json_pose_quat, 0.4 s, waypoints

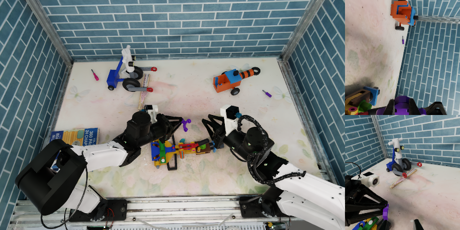R 257 -90 198, 75 66 -11, 64 -75 -18, 27. L 286 7 139, 52 -81 -29, 21 -20 96, 17. Camera -100 31 833, 51 0 -86, -2 -100 -1
{"right": {"position": [0.257, -0.090, 0.198], "rotation": [0.291, -0.717, -0.200, -0.602], "gripper": 0.027}, "left": {"position": [0.286, 0.007, 0.139], "rotation": [0.578, 0.762, 0.251, 0.149], "gripper": 0.017}}

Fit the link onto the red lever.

{"right": {"gripper": 0.026}, "left": {"position": [0.293, -0.023, 0.174], "rotation": [0.634, 0.720, 0.248, 0.130], "gripper": 0.002}}
